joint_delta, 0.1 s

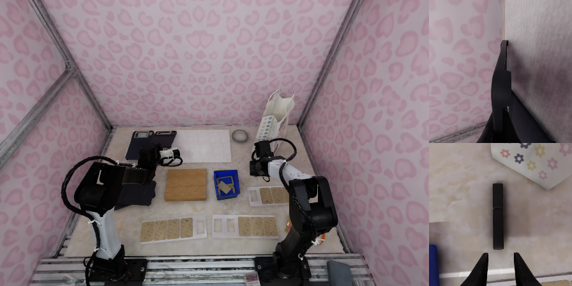R joints 8 98 60 -24 6 9, 396 -266 63, 46 -3 -89, -5 -100 1, 29. L joints -13 116 56 39 -12 86, 528 223 91, 93 1 -36, -36 0 -93, 7. Camera -118 -55 890, 64 0 -77, -1 -100 0

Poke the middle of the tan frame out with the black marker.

R502486510497499502501 L500501499497507504496
